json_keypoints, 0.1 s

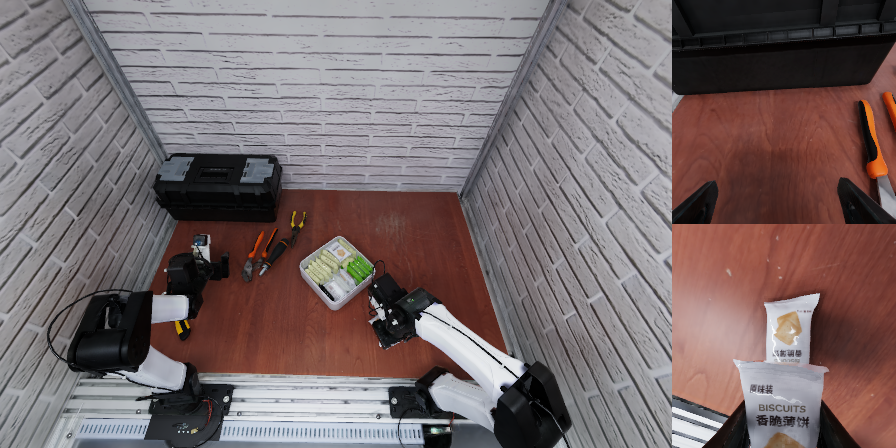R 154 -208 71, 11 5 -99, 44 -90 0, 43. L 394 337 74, 90 4 -43, 0 -100 -9, 89. Camera -114 -57 900, 61 0 -79, 1 -100 1
{"right": {"points": [140.8, -214.3, 190.2, 140.4, -180.0, 71.0, 168.1, -236.1, 71.2]}, "left": {"points": [285.7, 331.5, 125.7, 394.2, 282.0, 69.3, 393.9, 391.0, 79.4]}}

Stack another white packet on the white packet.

{"right": {"points": [154.5, -210.4, 187.4, 154.3, -176.8, 68.2, 181.6, -231.5, 68.4]}, "left": {"points": [285.8, 331.5, 125.8, 394.3, 282.0, 69.5, 394.1, 390.9, 79.6]}}
